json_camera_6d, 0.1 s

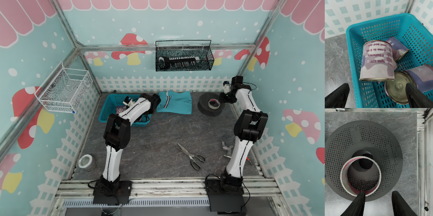R 434 -55 983, -2 19 98, 100 -1 2, 36. L -202 30 887, -74 13 66, 38 -73 57, 85. Camera 881, 1 -62 -79
{"right": {"position": [0.434, -0.055, 0.983], "rotation": [-0.015, -0.981, 0.191, 1.000, -0.011, 0.021], "gripper": 0.036}, "left": {"position": [-0.202, 0.030, 0.887], "rotation": [-0.554, -0.674, -0.489, 0.378, -0.726, 0.574], "gripper": 0.085}}

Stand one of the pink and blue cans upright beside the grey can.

{"right": {"position": [0.434, -0.055, 0.983], "rotation": [-0.015, -0.981, 0.191, 1.000, -0.011, 0.021], "gripper": 0.036}, "left": {"position": [-0.218, 0.034, 0.898], "rotation": [-0.557, -0.671, -0.490, 0.368, -0.728, 0.578], "gripper": 0.084}}
